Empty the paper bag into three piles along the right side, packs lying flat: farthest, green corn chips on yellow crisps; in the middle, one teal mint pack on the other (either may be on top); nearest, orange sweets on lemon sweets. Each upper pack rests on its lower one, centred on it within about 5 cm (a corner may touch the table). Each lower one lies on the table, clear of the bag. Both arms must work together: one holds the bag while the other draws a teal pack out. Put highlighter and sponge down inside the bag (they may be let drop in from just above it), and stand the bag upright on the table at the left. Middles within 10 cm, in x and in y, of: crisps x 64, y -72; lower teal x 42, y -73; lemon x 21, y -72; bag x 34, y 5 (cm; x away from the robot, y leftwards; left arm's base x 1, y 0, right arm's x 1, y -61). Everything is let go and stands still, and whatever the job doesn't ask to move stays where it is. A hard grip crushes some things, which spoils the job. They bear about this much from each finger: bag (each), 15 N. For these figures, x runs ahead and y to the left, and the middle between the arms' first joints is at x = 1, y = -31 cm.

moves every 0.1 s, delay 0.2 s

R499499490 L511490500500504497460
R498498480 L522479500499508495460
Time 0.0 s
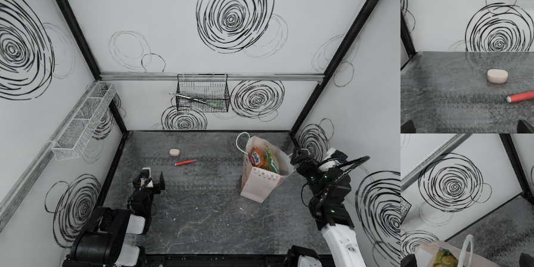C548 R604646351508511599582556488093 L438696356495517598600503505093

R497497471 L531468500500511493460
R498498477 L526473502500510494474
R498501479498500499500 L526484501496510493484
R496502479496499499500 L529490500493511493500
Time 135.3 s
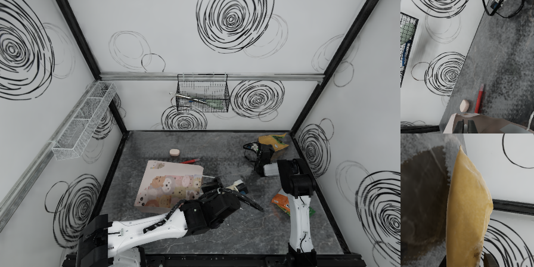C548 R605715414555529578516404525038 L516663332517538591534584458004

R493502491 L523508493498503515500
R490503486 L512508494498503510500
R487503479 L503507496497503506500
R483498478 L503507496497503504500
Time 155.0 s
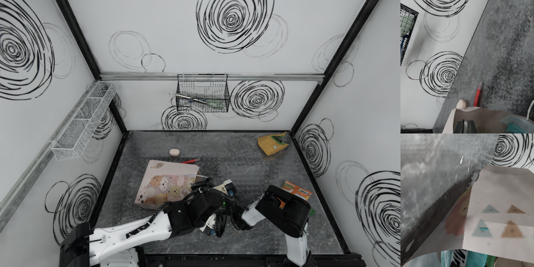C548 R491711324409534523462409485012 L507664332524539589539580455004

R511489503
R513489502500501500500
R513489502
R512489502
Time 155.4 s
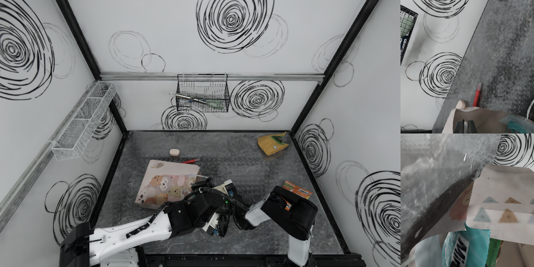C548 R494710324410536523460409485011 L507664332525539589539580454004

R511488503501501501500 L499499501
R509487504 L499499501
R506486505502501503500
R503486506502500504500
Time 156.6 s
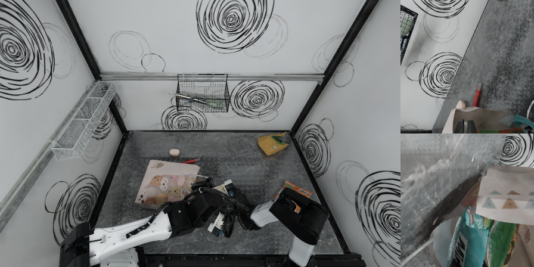C548 R500711323411540522457410489011 L507664332525539589539580454004

R496488505504501504500
R496488505504501503500
R496488505504501503500
R496489504503501503500
R496490504503501503500
R496490504503500503500
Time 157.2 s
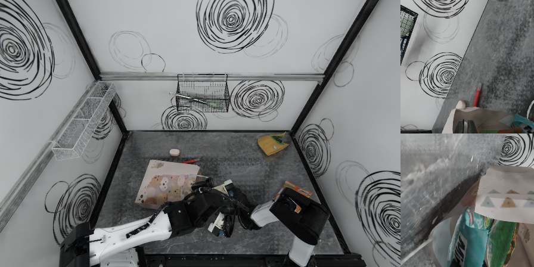C548 R500710323411540522457410488011 L507664332525539589539580454004

R497491504503500503500
R497491504503500503500
R497491503503500503500
R497492503503500503500
R497493502502500502500
R497494502
R498496501
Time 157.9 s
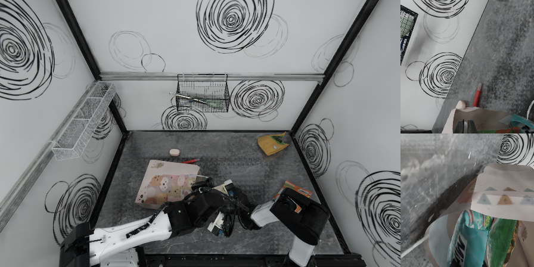C548 R500709324411538523458410487011 L507664332525539589540580454004

R498497500
R499499499
hold
hold
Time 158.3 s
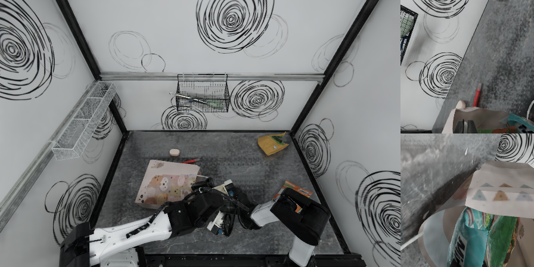C548 R499708325410537524459410486011 L507664332525539589540580454004

R501502498495501496500
R503504499491504492500
R505507498487506489500
R506513496484507486500
R516520493483507485500
R524524490484506486500
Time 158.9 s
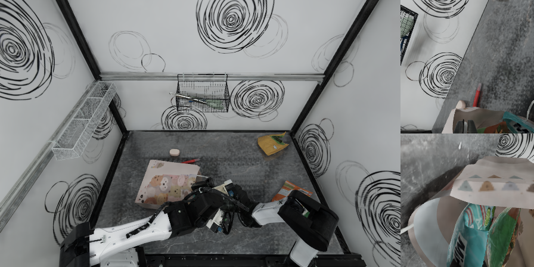C548 R499704326412540526456411490011 L507664332525539589540580454004

R526525488486505488500
R527527488488504489500
R527529488489503490500
R527529488489503491500
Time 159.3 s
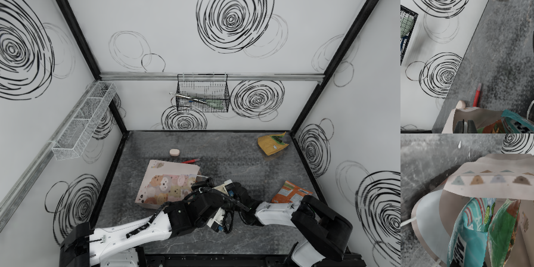C548 R502702325415546526451413497011 L507664332525539589540580454004

R525528488490502492500
R523527488491501492500
R522526489491501492500
R522525489492501492500
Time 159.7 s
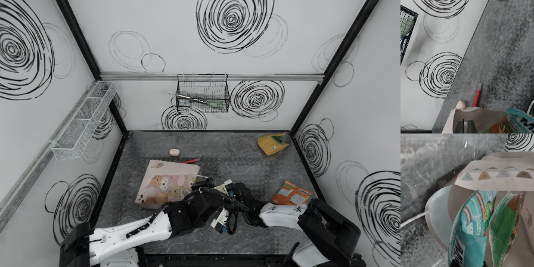C548 R505703325416548527450413499011 L507664332525538589540580454004

R520525489492501493500
R517526489492501493500
R514526489492501493500 L498499501
R513526489492501493500
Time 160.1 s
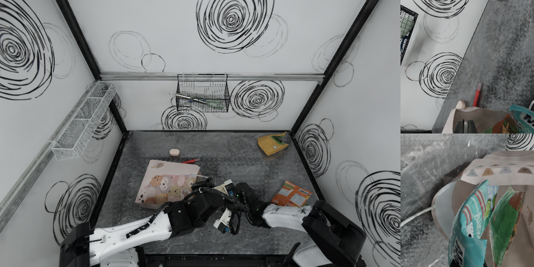C548 R508703325416548527450413499011 L507664332525538589540580454004

R513526489492501493500
R512526489492501493500
R511525490492501493500
R510523491492501493500
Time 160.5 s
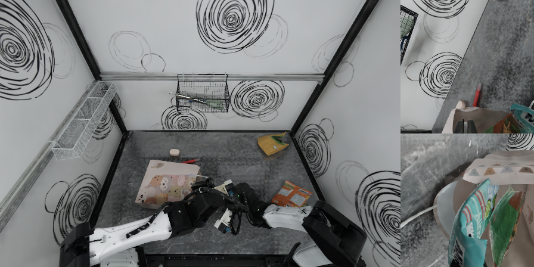C548 R509703324417548527450413499011 L507664332525538589540580454004

R509520492493500494500
R507517493493500494500
R506515495494501495500
R505512496495501496500
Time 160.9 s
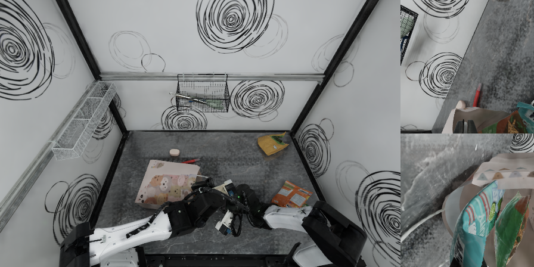C548 R510705323417550526448414501011 L507664332525538589540580454004

R504509498497501497500
R503507500
R502505501
R501503501
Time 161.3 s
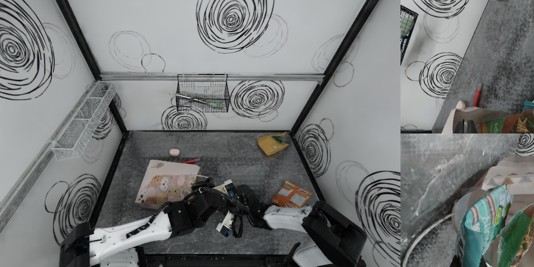C548 R511708322419554524446416504011 L507664332525538589540580454004

R500501501
R500500502
R500499502
R499498502
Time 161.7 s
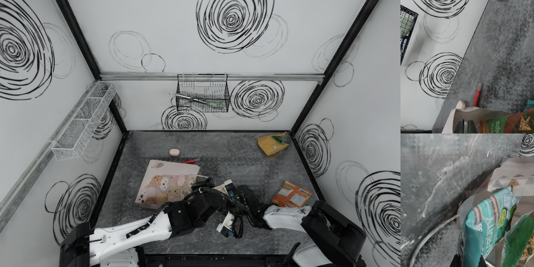C548 R511709321420555523445417506011 L507664332525538589540580454004

R499498502
R499497502
R499497502
R499497502
R499497502
R491497504503499505500
R484497505505498509500
R476496506507497513500
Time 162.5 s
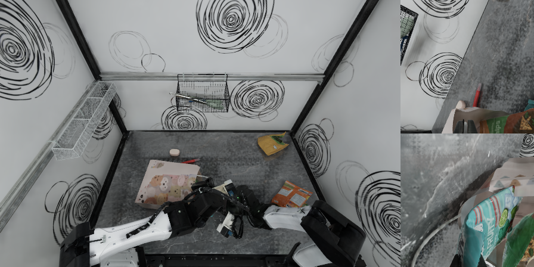C548 R512710321420555523444417506011 L507664332525538589540580454004

R470490508509496516500
R466482509511495518500
R463475510513494521500
R468472509513495518540
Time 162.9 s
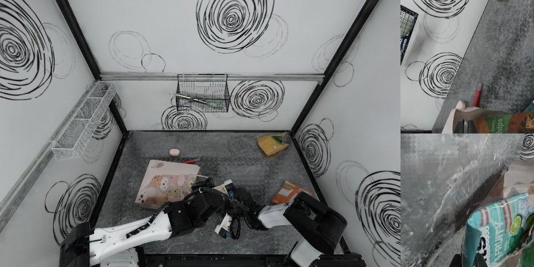C548 R509715322417552522448415505012 L507664332525538589540580454004

R474471508511496515540
R477468505511495514523
R481478500508494510500
R486482496506493508500
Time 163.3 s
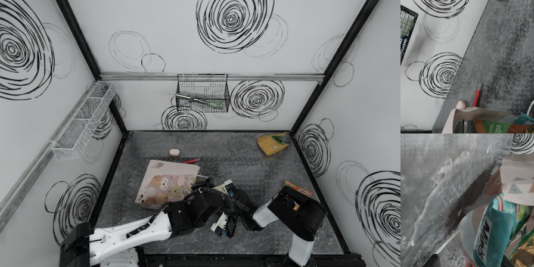C548 R505715325414543526455411501051 L507664332525538589540580454004

R490481495506493508500
R504478491506493508500
R516476487506493508500
R514476488506493507500
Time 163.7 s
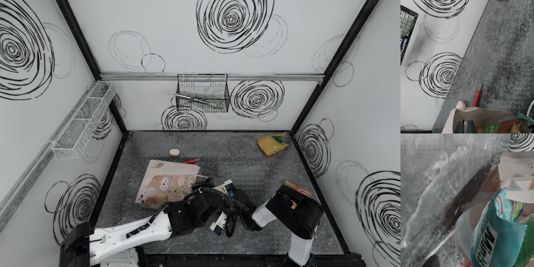C548 R505715326413542527457410500052 L507664332525538589540580454004

R512466491506492509495
R509457492506491512495
R506444495505491516494
R500436497504491519494
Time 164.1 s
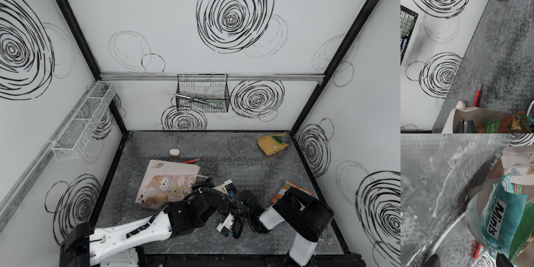C548 R514714325414542529457410504049 L507664332525538589540580454004

R492448494504490516494
R489463490503489512500
R488474488504489508500
R488477489505490507500
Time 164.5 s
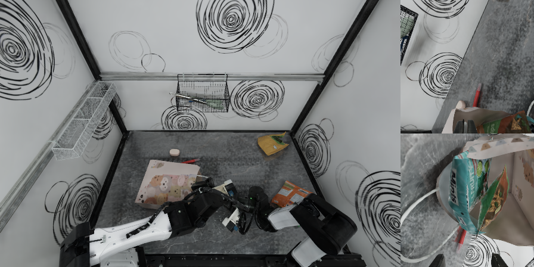C548 R518703327411532531467406504041 L507664332525538589540580454004

R488476491506491507500
R488475491507491507500
R489476493507492507500
R491479496506493506500
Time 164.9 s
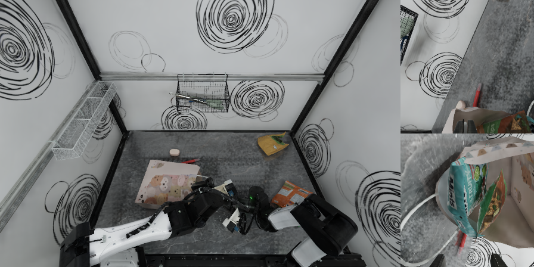C548 R517702326409531528469405505040 L507664332525538589540580454004

R493486497505495504500
R496493498503497502500
R498497498
hold
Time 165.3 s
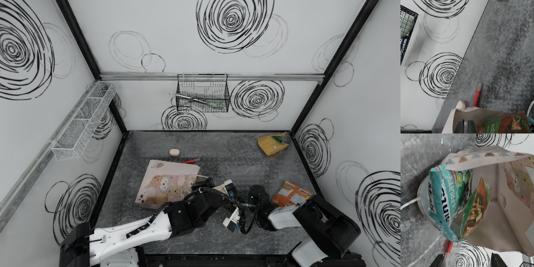C548 R515698325407526525473404499040 L507664332525538589540580454004

hold
hold
R501502501
R501502501
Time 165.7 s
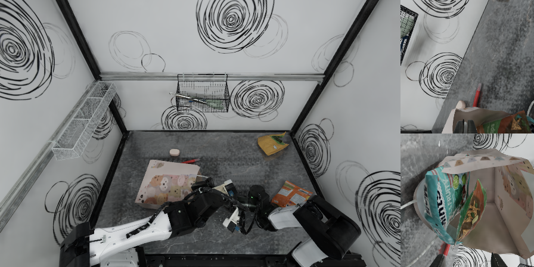C548 R515697325406525524474403498040 L507664332525538589540580454004

R501502501
R501502501
R501502501
R501502501
R501502501
R491503503496505504500
R482505504493508508500
R474507505490511512500
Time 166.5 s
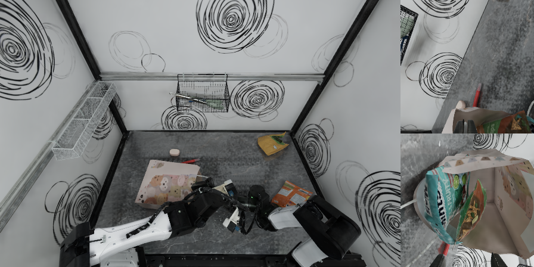C548 R515697325406524524474403497040 L507664332525538589540580454004

R473504509489514515500
R472495515491515516500
R471489519493515516500
R479486517496511513500
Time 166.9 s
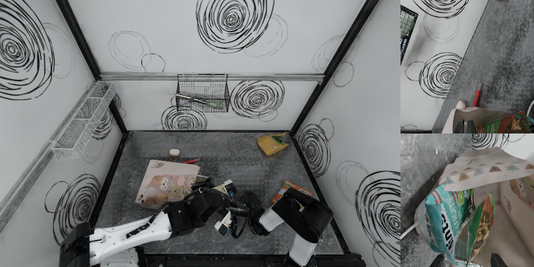C548 R507702323406522528480402508040 L507664332525538589540580455004

R475482517500507511500
R480485516501505509500 L501499499
R482497513499504504500 L502499499
R489505507497503502500 L502499499
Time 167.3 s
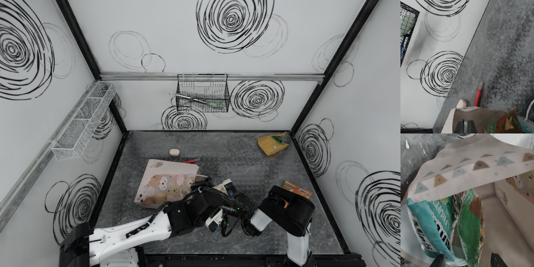C548 R498699329408512536492401511040 L506664333524538589540580455004

R493508505496502500500 L502499499
R494510505496502499500 L502499499
R492510505496501499500 L502499499
R491511504496501499500 L502499499
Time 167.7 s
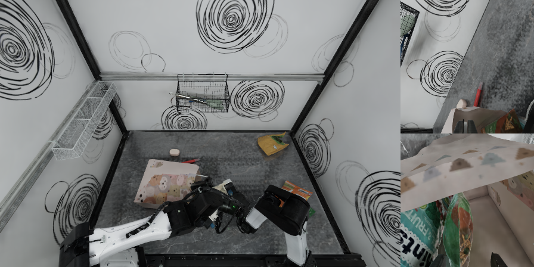C548 R495698330408509537494401510040 L506664333524538589540580455004

R492514504495501498500 L502499499
R495514503495501498500 L502499499
R497514502495501498495 L502499499
R499514501495501498495 L502499499
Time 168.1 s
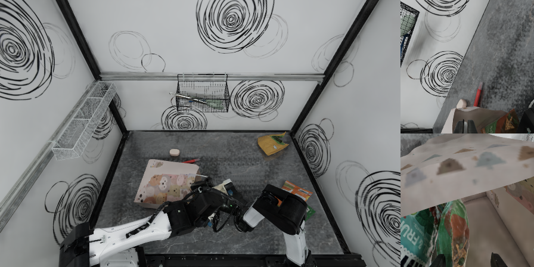C548 R492697332408508537495401509040 L506664333524538589540580455004

R499514501495501498494 L502499499
R499512501495501498494 L502499499
R499512501495501498494 L502499499
R499510501496501498494 L502499499
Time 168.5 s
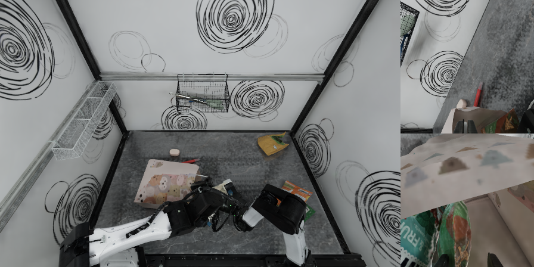C548 R492698332408508537495401510033 L506664333524538589540580455004

R499507500497501499494 L502499499
R499506500498501499494 L502499499
R499505500499500499494 L502499499
R499503500499500499494 L502499499
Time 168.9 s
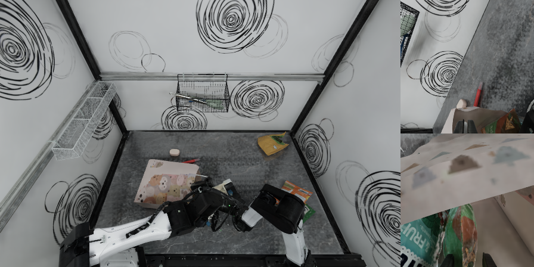C548 R492699332408510538494401513024 L506664333524538589540580455004

R499502500499500499494 L502499499
R499501500500500500494 L502499499
R499500500500500500494 L502499499
R499498500501500500495 L502499499
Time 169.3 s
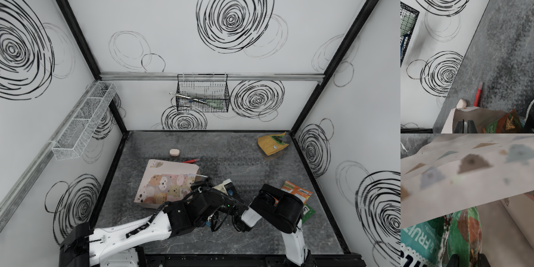C548 R491701332408512538493401514015 L506664333524538589540580455004

R499498500501500501495 L502499499
R499498500501500501495 L502499499
R500498501 L502499499
R500498500 L502499499
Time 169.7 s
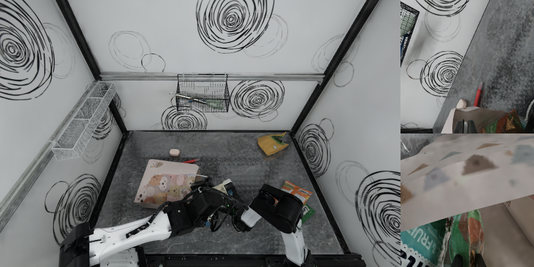C548 R491701332408512538493401514010 L506664333524538589540580455004

R500498500 L502499499
R500498500 L502499499
R500498500 L502499499
R500498500 L502499499
R500498500 L502499499
